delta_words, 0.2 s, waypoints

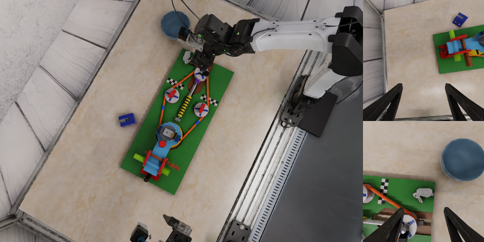R 52 762 349, -47 86 19, 36 0 93, 76. L -63 633 -222, -48 84 26, 58 8 81, 80. Camera 845, 0 99 13, 100 0 0

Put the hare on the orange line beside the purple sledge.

R left 10 down 12 away 4 ccw 1 tipleft 1 L tipaway 0 open 1
